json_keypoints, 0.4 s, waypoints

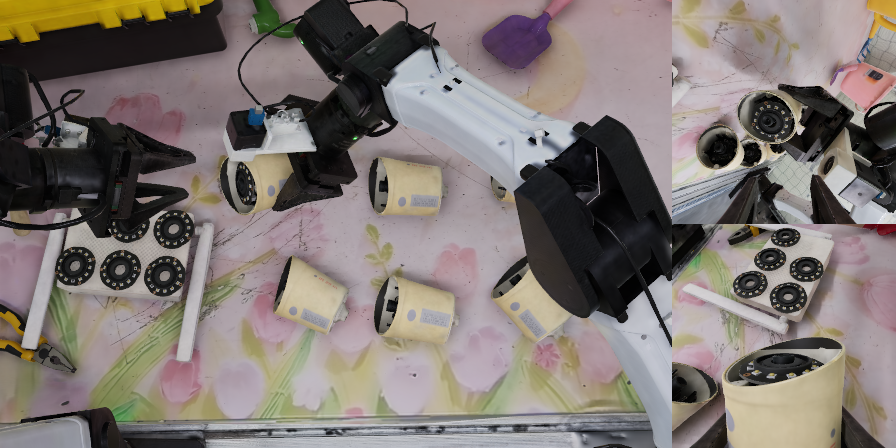R 320 137 76, -31 68 -66, 93 37 -5, 62. L 289 223 161, 28 -73 -62, 67 -31 67, 39. Camera -5 2 861, 33 8 -94, 3 -100 -7
{"right": {"points": [357.7, 55.1, 155.3, 282.4, 122.0, 78.3, 358.3, 152.3, 73.8]}, "left": {"points": [255.0, 311.2, 235.9, 308.8, 214.1, 181.4, 268.8, 232.5, 141.5]}}

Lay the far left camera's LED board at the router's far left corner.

{"right": {"points": [356.9, 55.6, 181.4, 300.3, 138.3, 112.4, 338.1, 153.8, 112.0]}, "left": {"points": [252.7, 307.8, 241.9, 308.0, 208.9, 192.6, 270.4, 226.5, 150.5]}}
